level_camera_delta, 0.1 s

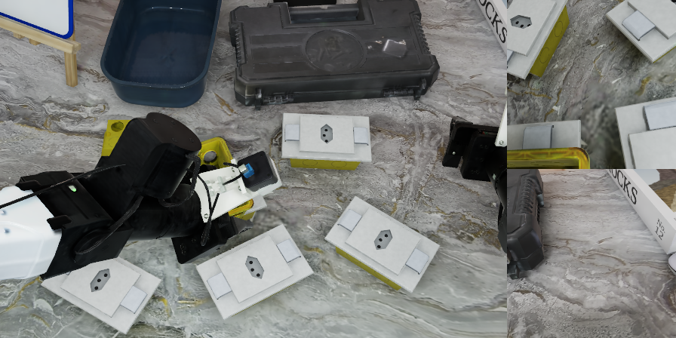R 334 670 495, 7 40 91, 99 5 -9, 90. L -15 636 345, 62 68 38, 32 22 -92, 36. Camera 746, 1 84 54, 100 -1 0

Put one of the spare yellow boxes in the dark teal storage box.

L496512503500497500499
